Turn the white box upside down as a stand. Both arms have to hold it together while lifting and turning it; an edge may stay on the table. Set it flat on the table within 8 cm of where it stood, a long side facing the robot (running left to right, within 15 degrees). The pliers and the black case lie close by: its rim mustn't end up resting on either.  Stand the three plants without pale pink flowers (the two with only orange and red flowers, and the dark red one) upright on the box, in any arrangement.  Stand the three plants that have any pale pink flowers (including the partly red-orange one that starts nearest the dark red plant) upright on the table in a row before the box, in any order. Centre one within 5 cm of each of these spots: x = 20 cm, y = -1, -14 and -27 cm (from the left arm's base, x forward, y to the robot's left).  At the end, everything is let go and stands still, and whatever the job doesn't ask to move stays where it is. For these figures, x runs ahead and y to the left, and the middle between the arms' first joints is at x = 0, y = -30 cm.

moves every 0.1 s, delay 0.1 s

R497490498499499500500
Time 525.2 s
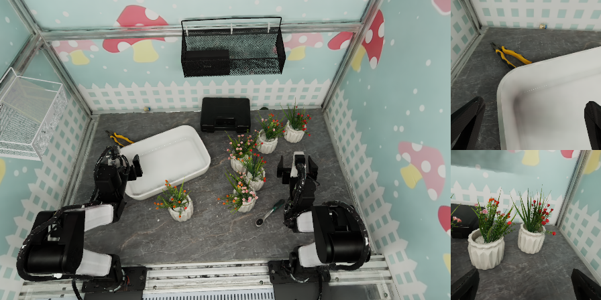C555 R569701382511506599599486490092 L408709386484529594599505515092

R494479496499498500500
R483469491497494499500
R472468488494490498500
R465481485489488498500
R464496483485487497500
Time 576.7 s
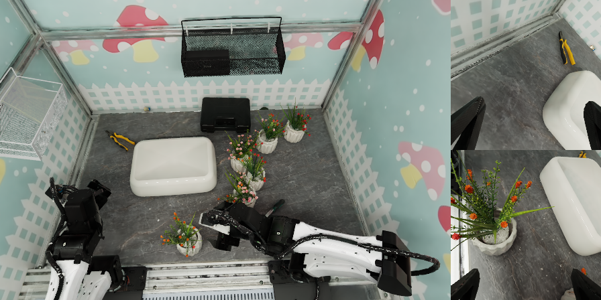C555 R492702315428563529522481596091 L388692341447546571566470568091

R503498478486502504500 L488477497496510518500
R503499484489502504500 L492477500497511516500
R502499487491501503500 L493476502499511514500
R500498487493500504500 L490474500501509513500
R500497490495500503500 L496474503504508510500
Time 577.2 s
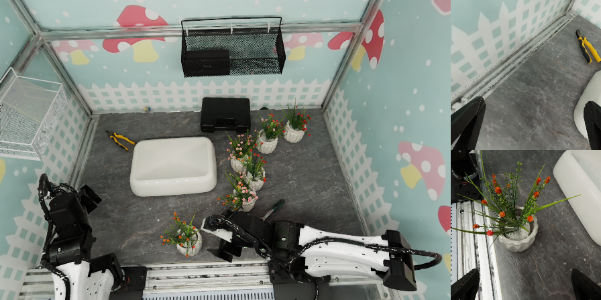C555 R493703309427564523525494597091 L381691337443546568573490567091

R500498492496499503500 L499474505506508509500
R500497495497500503500 L499473506506507508500
R500497495498499503500 L496474504507505508500
R499497496498499503500 L496475504506505507500
R498496496499499503500 L495475504507505507500
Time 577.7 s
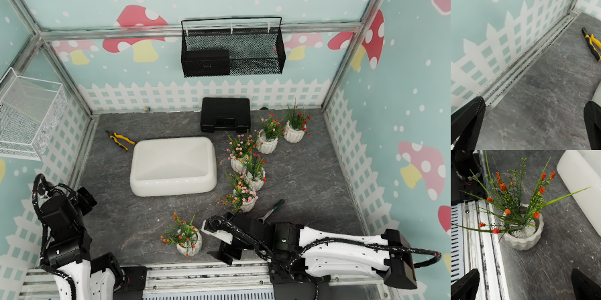C555 R493704308427565521526498597091 L378690336443545569576499564091

R497496496499499504500 L495475504506505508500
R497496496499499504500 L497475505507506507500
R497495497500499504500 L500476507507506506500
R497493498500499504500 L502477507507505504500
R496492498500499504500 L503478507507504504500
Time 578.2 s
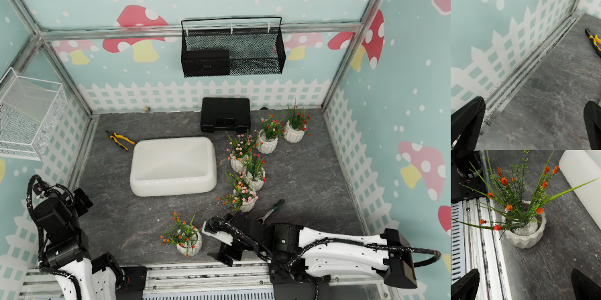C555 R493705307427566520525499597091 L376689336442543569578503563091

R496492499500499504500 L502479506507503503500
R497492499500499504500 L502479506508503503500
R497492499500499504500 L502480505507502503500
R498494499500499503500 L501485503505502502500
R499496499 L500490501503501501500
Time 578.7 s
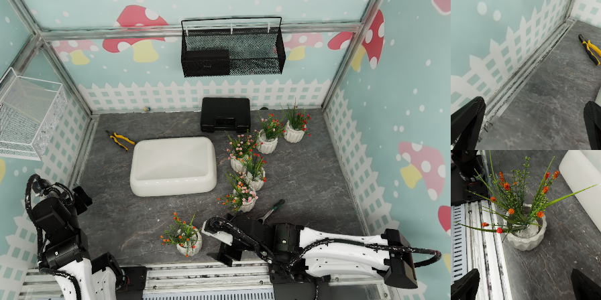C555 R493704307426564520525499597091 L376685337443539573579502561091

L500496500
hold
L500502499
L500502499
L499502499
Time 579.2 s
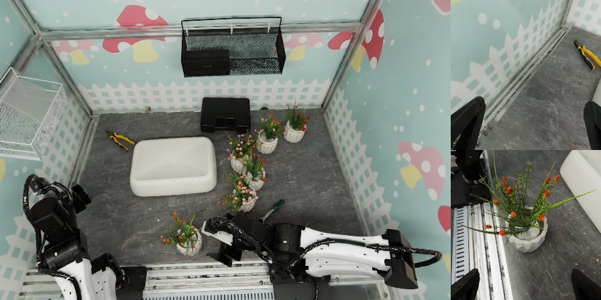C555 R492703306425563519524500597091 L377683338444536574580501560091

L499502499
L499502499
L500502499
L500502499
L500502499
L500502499
R490508504 L500502499
R481515507 L500502499
R472521509 L500502500
R469524509
R468521510
R465514511502501506500
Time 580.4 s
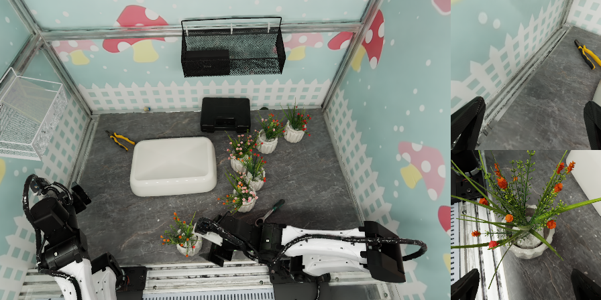C555 R485712308428567518524500597091 L377683337444537574580502560091

R466513511502501506500
R470510510502501505500
R474505509502501505500
R480498507502500506500
R480495507502500506500
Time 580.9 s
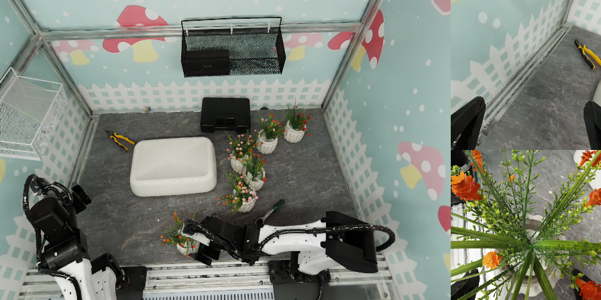C555 R476721310428567518524500597091 L377683337444537574580502560091

R481494507501500505500
R482497507501501504500
R484498506501501503500
R485498506501501503500
R485499505501501503500
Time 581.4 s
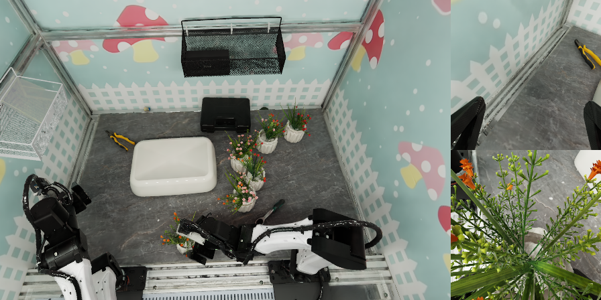C555 R472722311426565518524500597091 L377683337444537574580502560091

R485499505501501503500
R487498505501500503500
R489496504501501503500
R491494503501500503500
R492494503
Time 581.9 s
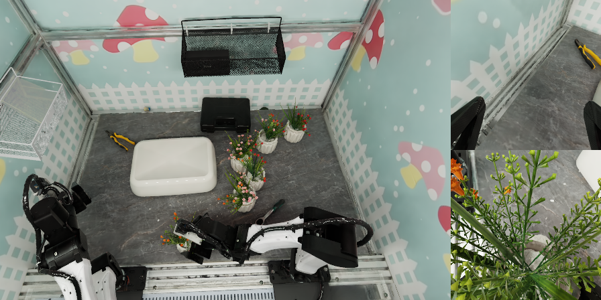C555 R470723312426565518524500597091 L377683338444537574580502560091

R493495503
R493495503
R495497503
R497498502
hold
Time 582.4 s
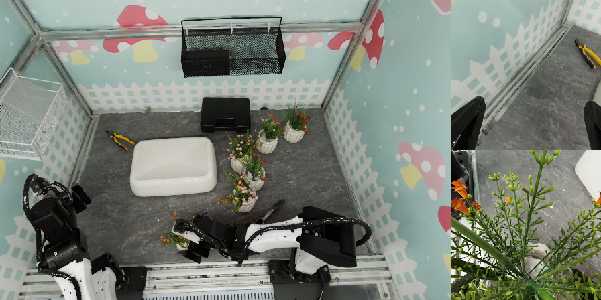C555 R468722312425563519524500597091 L377683338444537574580502560091

hold
hold
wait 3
R500501500500500500471
R501501500500500500471
R500501500500500500479
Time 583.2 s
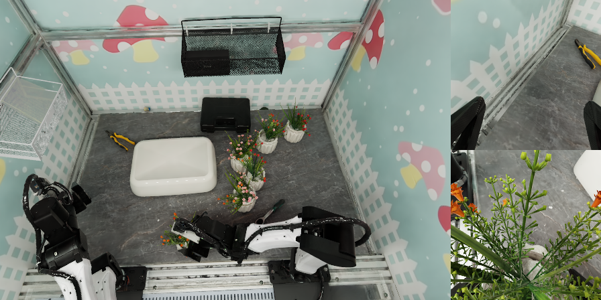C555 R468722312425563519524500597085 L377683338444537574580502560091

R501501500500500500479
R501501500500500500479
R498483503500501500490
R496466506500502500490
R491455517500504500490
R485446526501506503490
R482451533501507503490
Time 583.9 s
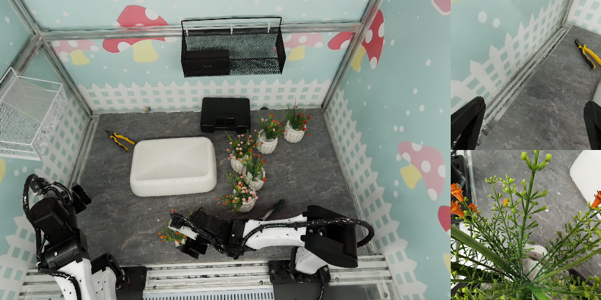C555 R466716315427565520527500596085 L377683338444537574580502560091

R484462533500507502490
R485475532500506500490
R486483532499506499490
R485482533500506500490
R482478535501506501490
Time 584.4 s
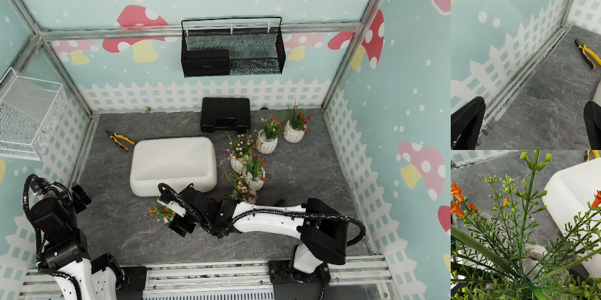C555 R458705331430565529538500593085 L377683338444537574580502560091

R481474536501506503490
R481474537501505503490
R482476537501505503490
R483478536501505502490
R482479535501504502490
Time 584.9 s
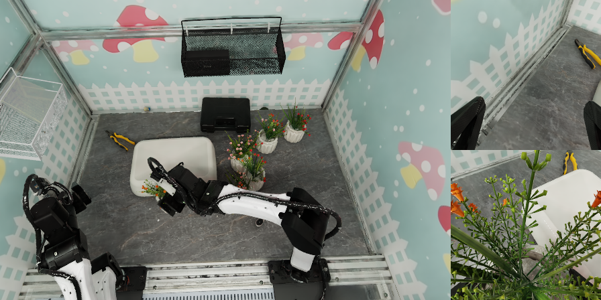C555 R451700348433565535546500589085 L377683338444537574580502560091

R482478535501504502490
R483479536502504502490
R484479537502505502490
R484481537501504502490
R484482538501504502490
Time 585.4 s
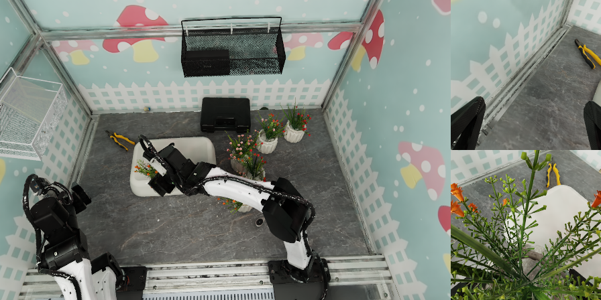C555 R443696363435565540553500585085 L377683338444537574580502560091

R485486538501504501490
R486489536501504501490
R490491523501503501490
R493495516
R494497513501501501490
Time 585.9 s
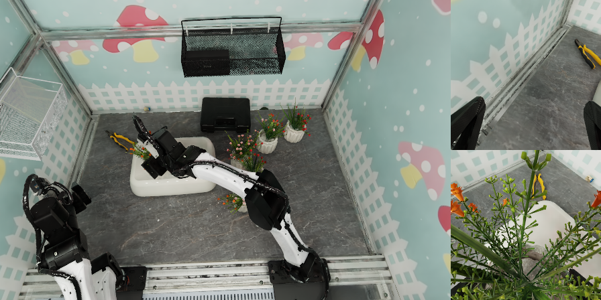C555 R438696376438565543557500582085 L377683338444537574580502560091

R492497513502501502490
R493499512503501503490
R495500508503501503490
R495498505503500504490
R494497504503500504490
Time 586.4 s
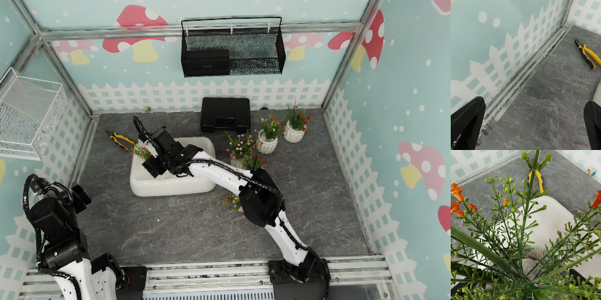C555 R437701379440567543558500581085 L377683338444537574580502560091

R495500503503500504490
R496501503503500504490
R496503503503500504490
R496501503503500504490
R497500502502500503490
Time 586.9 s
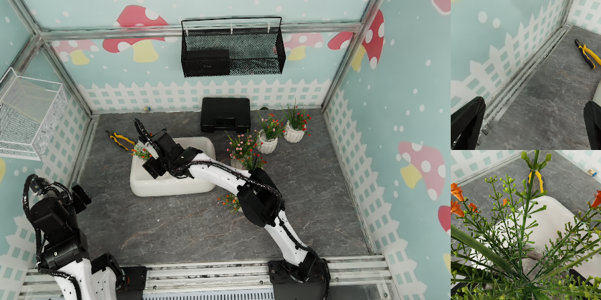C555 R436703380438565544558500581085 L377683338444537574580502560091

hold
hold
hold
hold
hold
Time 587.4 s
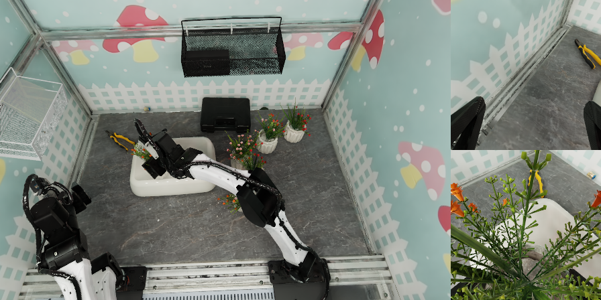C555 R436703380437564545558500581085 L377683338444537574580502560091

hold
hold
hold
hold
R501500499500500499514
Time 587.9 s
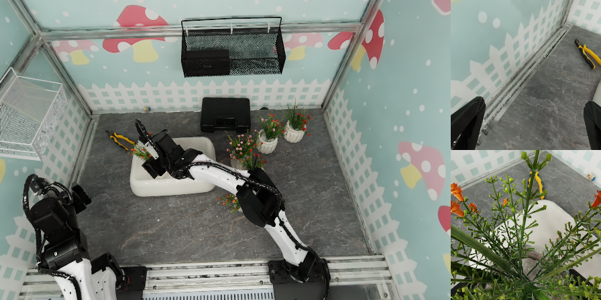C555 R435703381437563545558500581085 L377683338444537574580502560091

R501500499500500499508
R501500499500500499507
hold
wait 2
R511490491
R522480482499501500500
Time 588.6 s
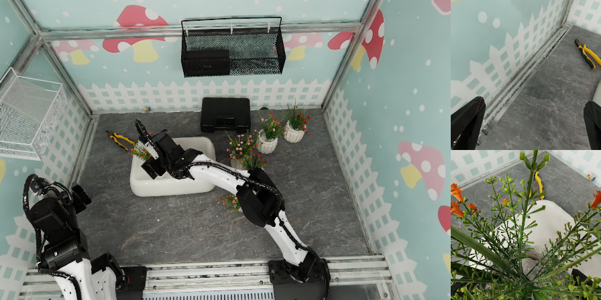C555 R436704380437563545558500581091 L377683338444537574580502560091

R531474476
R532465475501502502500
R531467476502503502500
R532477477501504502500
R534486478501505500500
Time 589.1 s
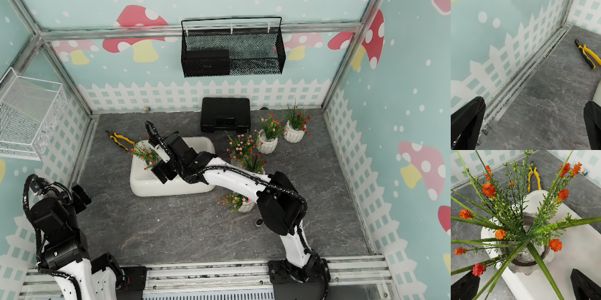C555 R448696372438564545559500581091 L377683338444537574580502560091

R533488478501505501500
R532486478502505501500
R532485477502505502500
R531486477502506502500
R532488477502506502500
